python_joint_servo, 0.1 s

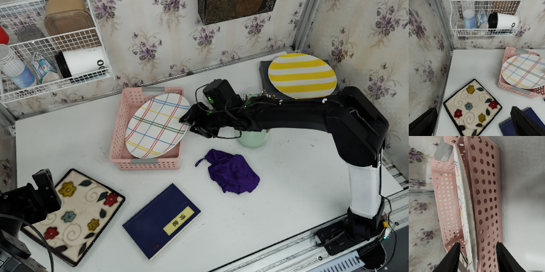R joints 31 119 81 -5 -11 72, 443 26 99, 52 56 -64, -31 -57 -76, 44. L joints 37 58 73 -54 33 22, 257 396 331, 86 0 -51, 0 -100 1, 88. Camera -50 161 779, 53 -20 -83, -36 -93 0
right.servo_j([0.546, 2.069, 1.417, -0.088, -0.189, 1.259])
right.gripper.move(0.044)
left.servo_j([0.653, 1.004, 1.271, -0.942, 0.571, 0.386])
left.gripper.move(0.088)

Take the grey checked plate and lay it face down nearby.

right.servo_j([0.555, 2.066, 1.415, -0.058, -0.182, 1.279])
